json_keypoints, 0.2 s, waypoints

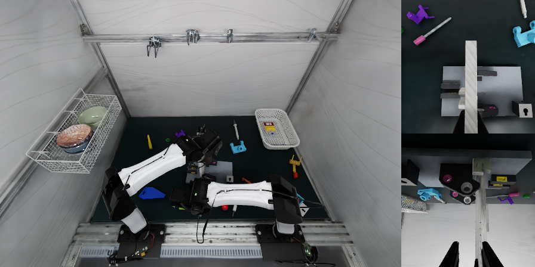R 185 30 161, 78 -11 -61, 11 99 -3, 23. L 287 41 215, 54 -8 -83, -11 -99 2, 8. Camera -134 37 862, 65 1 -76, 0 -100 -1
{"right": {"points": [90.9, 42.4, 235.1, 182.3, 8.4, 161.9, 187.1, 50.9, 160.7]}, "left": {"points": [222.0, 49.9, 315.3, 285.8, 26.7, 215.4, 289.0, 54.4, 214.9]}}

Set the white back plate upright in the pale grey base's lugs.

{"right": {"points": [101.7, 57.5, 220.7, 204.4, 22.7, 165.0, 209.4, 65.1, 164.2]}, "left": {"points": [221.3, 51.8, 313.2, 284.5, 34.4, 212.2, 287.0, 54.3, 212.3]}}
